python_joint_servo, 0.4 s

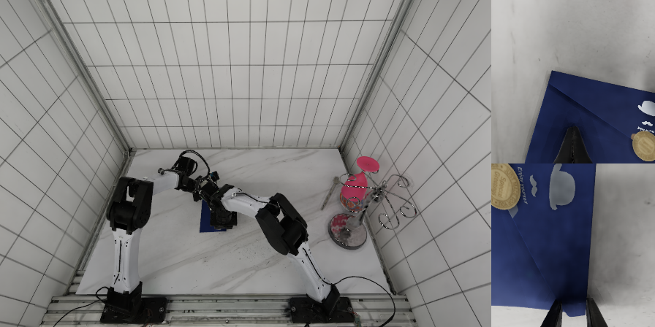R joints 48 129 97 -53 -2 45, 292 33 14, 2 9 -100, 6 -99 -8, 23. L joints -15 129 86 -24 33 53, 454 97 15, 18 -62 -77, -96 -28 0, 0. Camera -124 -60 898, 65 0 -76, 0 -100 0
right.servo_j([0.838, 2.256, 1.699, -0.932, -0.040, 0.786])
right.gripper.move(0.023)
left.servo_j([-0.254, 2.249, 1.507, -0.421, 0.584, 0.922])
left.gripper.move(0.000)

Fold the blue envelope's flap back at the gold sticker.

right.servo_j([0.759, 2.112, 1.422, -0.624, -0.250, 0.738])
right.gripper.move(0.019)
left.servo_j([-0.256, 2.254, 1.484, -0.430, 0.554, 0.912])
